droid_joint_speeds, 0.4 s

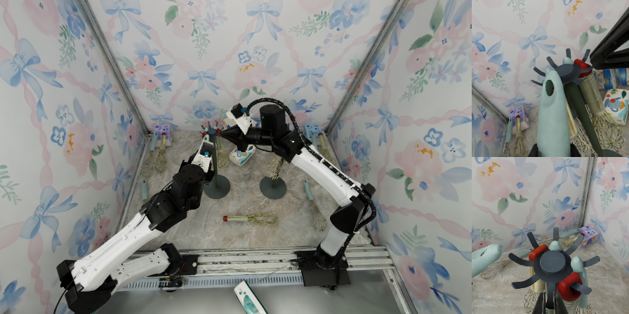R joints 40 102 108 -25 -28 -6, 351 86 407, 35 89 -27, 92 -38 -5, 6. L joints -50 52 62 -23 -45 13, 272 167 391, 98 -8 -17, -14 -92 -37, 24. Camera -130 79 913, 60 -5 -80, -4 -100 3

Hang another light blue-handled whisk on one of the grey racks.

[0.00, 0.00, 0.00, 0.00, 0.00, 0.00, 1.00, 0.01, 0.00, 0.00, -0.01, 0.01, 0.00, 1.00]
